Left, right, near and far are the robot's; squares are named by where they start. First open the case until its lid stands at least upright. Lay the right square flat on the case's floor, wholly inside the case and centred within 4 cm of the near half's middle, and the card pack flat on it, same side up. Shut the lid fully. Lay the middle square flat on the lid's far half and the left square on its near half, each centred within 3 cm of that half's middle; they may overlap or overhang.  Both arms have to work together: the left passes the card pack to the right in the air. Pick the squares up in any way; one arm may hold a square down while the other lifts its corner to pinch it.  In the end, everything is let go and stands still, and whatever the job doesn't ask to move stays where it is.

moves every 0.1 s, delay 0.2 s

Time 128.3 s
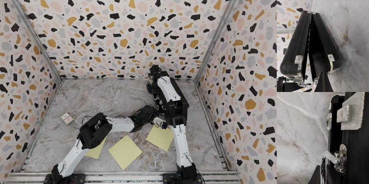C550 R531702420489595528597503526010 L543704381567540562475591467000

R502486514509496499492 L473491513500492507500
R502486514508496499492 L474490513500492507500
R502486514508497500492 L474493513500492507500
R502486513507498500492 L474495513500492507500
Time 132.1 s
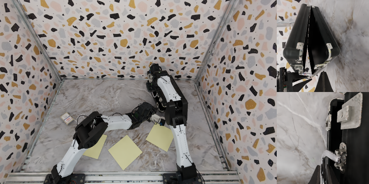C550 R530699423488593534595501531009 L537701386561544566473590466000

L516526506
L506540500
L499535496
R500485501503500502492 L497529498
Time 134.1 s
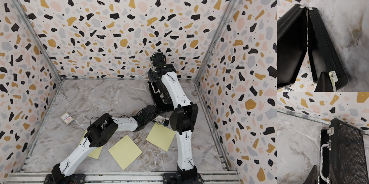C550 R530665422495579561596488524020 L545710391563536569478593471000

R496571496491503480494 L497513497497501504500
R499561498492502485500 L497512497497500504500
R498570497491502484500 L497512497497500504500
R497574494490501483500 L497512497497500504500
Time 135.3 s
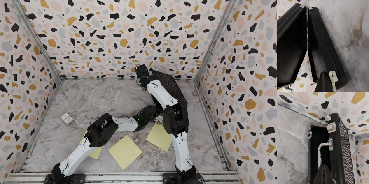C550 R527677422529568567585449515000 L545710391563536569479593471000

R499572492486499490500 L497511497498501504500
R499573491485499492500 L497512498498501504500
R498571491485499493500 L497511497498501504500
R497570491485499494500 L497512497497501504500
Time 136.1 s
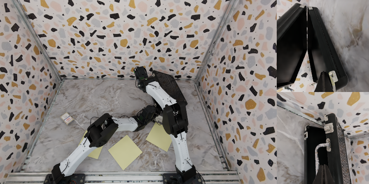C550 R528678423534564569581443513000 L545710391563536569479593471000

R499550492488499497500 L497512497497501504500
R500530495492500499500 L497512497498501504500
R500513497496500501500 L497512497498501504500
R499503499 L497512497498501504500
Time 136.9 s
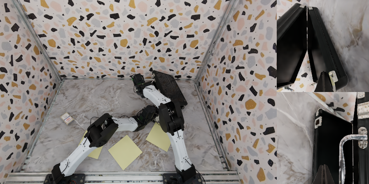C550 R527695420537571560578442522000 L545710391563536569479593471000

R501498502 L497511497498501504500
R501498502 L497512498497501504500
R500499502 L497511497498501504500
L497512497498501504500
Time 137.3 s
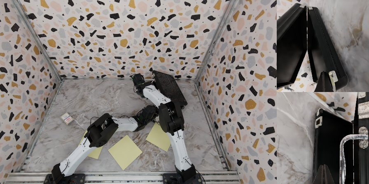C550 R527695420536572560579442522000 L545710391563536569479593471000

L497512497497501504500
L497512497497501504500
L497511497498501504500
L497512497498501504500
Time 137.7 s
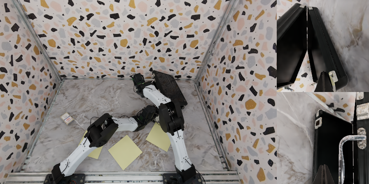C550 R526695420536572560579442522000 L545710391563536569479593471000

L497511498498501504500
L497512497497501504500
L497512497497501504500
L497512497498501504500
R497507507501501500500 L497512497498501504500
R494515514501502501500 L497514497497501504500
R495515513 L497514498498501504500
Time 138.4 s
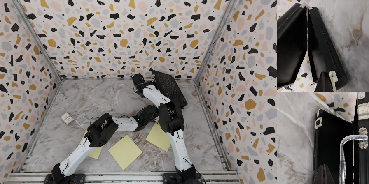C550 R526695420536572560579442522000 L545710391563536569479593471000

R499510506 L497514497498501504500
R511504502 L497515497498501504500
R520499504 L497515497497501504500
R529501505 L497516497497501504500
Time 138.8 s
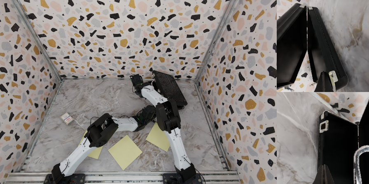C550 R525701423536572559579443521000 L545710391563536569479593471000

R535500506 L497516497498501504500
R531492507 L497517497498501504500
R523483508505498502500 L497517497498501504500
R520479507505499502500 L497518497497501504500
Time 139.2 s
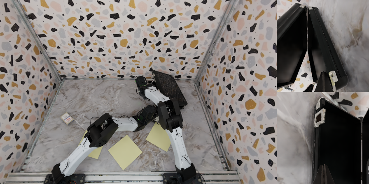C550 R532707424538573557579442522000 L545710391562536569479593471000

R522477505504500501500 L497518497497501504500
R525469505503502500500 L497518497497501504500
R526462503 L497519497498501504500
R529451503503501502500 L498520497497501504500
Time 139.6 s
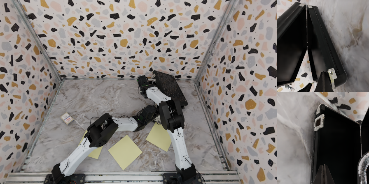C550 R533705426534572560579443523000 L545710391562536569479593471000

R534439505506500504500 L497520497497501504500
R540427507509500507500 L497520497497501503500
R539431507510502505500 L497520497497501504500
R542430508511503505500 L497520497497501504500
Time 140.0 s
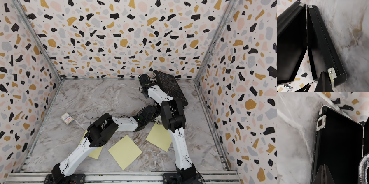C550 R533702426528576559581448528000 L545710391562536569479593471000

R544436507510502505500 L497520497497501504500
R545437507510501507500 L497520497497501504500
R551434508510501509500 L497520497497501504500
R546442506510502506500 L497520497497501504500
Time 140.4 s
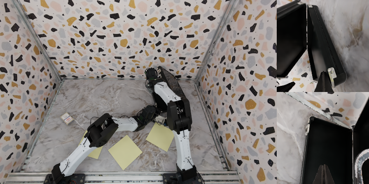C550 R538691428520575563585455527000 L545710391562536569479593471000

R547444506510502506500 L497520497497501504500
R546449505509501507500 L497520497497501504500
R548450506508500510500 L497520497497501504500
R554450507509500511500 L497520497497501504500
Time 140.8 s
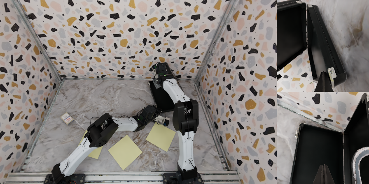C550 R546681430512574567589462526000 L545710391562536569479593471000

R557452506509501512500 L497520497497501504500
R557459505508500512500 L497520497497501504500
R552466504506500512500 L497520497497501504500
R537474500504499508500 L497520497497501504500
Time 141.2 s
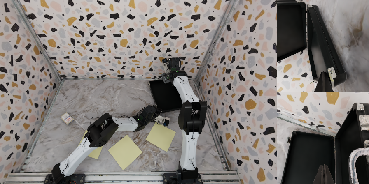C550 R559671434503570571593472524000 L545710391562536569479593471000

R529481501504499507500 L497520497497501504500
R522490503503498507500 L497520497497501504500
R521492504503498507500 L497520497497501504500
R525492505503499506500 L497520497497501504500
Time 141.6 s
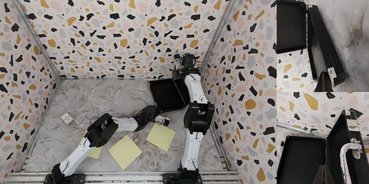C550 R570664435496568574596481522000 L545710391562536569479593471000

R522493504503500504500 L497520497497501504500
R518494503502500503500 L497520497497501504500
R515496502 L497520497497501504500
R515495503502500502500 L497520497497501504500
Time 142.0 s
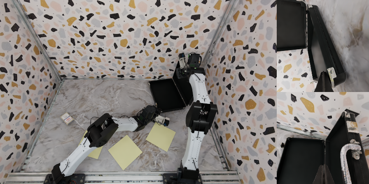C550 R575663436491566574596487523000 L545710391562536569479593471000

R516495503502500502500 L497520497497501504500
R515496503 L497517497497501504500
R512496502 L497514497497501504500
R509497501 L497514497497501504500
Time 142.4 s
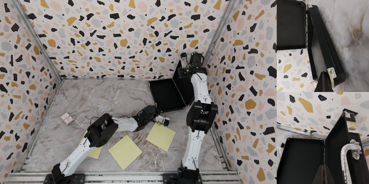C550 R577663436489566574597490524000 L545710391562536569479593471000

R508496501 L497514497497501504500
R508496501 L497514497497501504500
R508497501 L497514497497501504500
R508497501 L497515497497501504500
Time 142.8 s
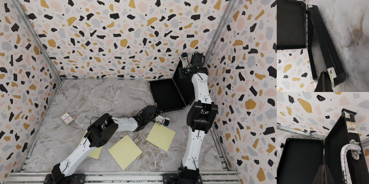C550 R578663436489566574597490524000 L545710391562536569479593471000

R508497501 L497515497497501504500
R506497502 L497514497497501504500
R503497502 L497515497497501504500
R501497502 L497514497497501504500
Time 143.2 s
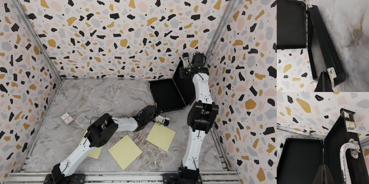C550 R579663436488566574597491523000 L545710391562536569479593471000

R500497502 L497514497497501504500
R499497502 L497514497497501504500
R499497502 L497515497497501504500
R499497502 L497514497497501504500
R499497502 L497514497497501504500
R499498502 L497514497497501504500
R499498501 L497514497497501504500
L497514497497501504500
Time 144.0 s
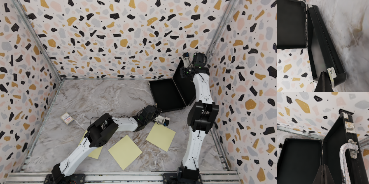C550 R580662437489565575597490523000 L545710391562536569479593471000

L497514497497501504500
L497514497497501504500
R499502499 L497515497497501504500
R499502499 L497514497497501504500
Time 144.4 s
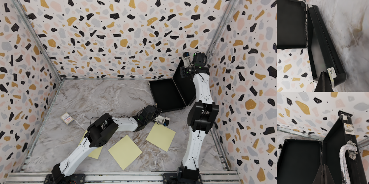C550 R580661437489565576597490523000 L545710391562536569479593471000

R499502499 L497514497497501504500
R499502499 L497515497497501504500
R499502499 L497514497497501504500
R495500498 L497500497497501504500
R491499497 L497486497497501504500
R481497493 L497474497497501504500
R474494489 L498461498498501503500
R470489480499500501540 L495453497
R469478472501499501540 L491446496502500497500
R478472463501497501530 L483438494504499493500
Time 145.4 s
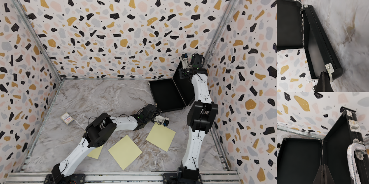C550 R578665437490566574597489523007 L543710389560544567472590466000

R488471458501496501505 L477430495506497489500
R494477468501496501500 L488426503509497485500
R492485479500496501500 L507408515515497479500
R494491488500497502500 L519398523518498475500
